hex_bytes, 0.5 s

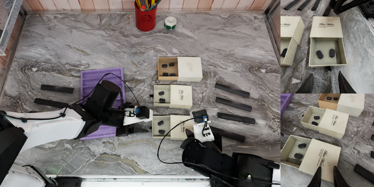R 154 618 141, -18 69 70, 97 0 25, 22. L 6 651 173, 82 57 -4, -4 -1 -100, 43. Camera 693, -1 92 40, 100 1 0

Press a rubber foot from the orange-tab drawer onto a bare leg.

9448A898497E678664C437777365D87F166C80887B
